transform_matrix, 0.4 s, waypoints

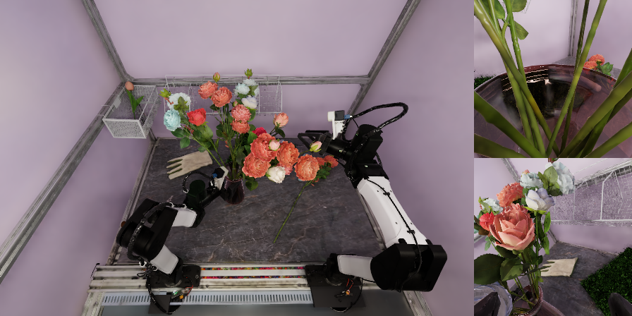R 379 -186 394, 62 78 -6, 67 -56 -49, 90. L 345 76 172, 66 -75 -6, -75 -66 1, 66. Camera -120 59 880, 63 0 -78, -1 -100 0
right matrix: 0.417 0.666 0.619 0.379 -0.263 -0.563 0.783 -0.186 0.870 -0.489 -0.060 0.394; gripper: 0.090
left matrix: 0.044 -0.753 0.657 0.345 -0.039 -0.658 -0.752 0.076 0.998 0.007 -0.058 0.172; gripper: 0.066

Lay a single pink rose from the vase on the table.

right matrix: 0.315 0.763 0.564 0.361 -0.248 -0.508 0.825 -0.174 0.916 -0.400 0.029 0.429; gripper: 0.091
left matrix: 0.042 -0.753 0.656 0.345 -0.040 -0.658 -0.752 0.076 0.998 0.005 -0.058 0.172; gripper: 0.064
